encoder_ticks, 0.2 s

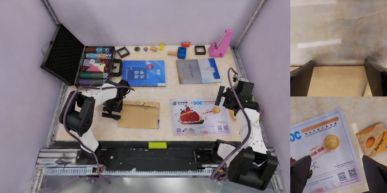R joints -16 57 41 -34 0 1, 251 -382 121, 60 -19 -78, -29 -96 1, 88. L joints -25 99 59 -57 -19 -114, 257 216 16, 2 35 -94, 100 -5 0, 88. Camera -158 27 953, 48 2 -88, 0 -100 -2
1864,2696,2515,1663,2052,2055,88,1760,3176,2716,1403,1826,748,88

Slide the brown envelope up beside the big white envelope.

1864,2696,2515,1663,2052,2055,88,1730,3200,2741,1404,1877,719,88
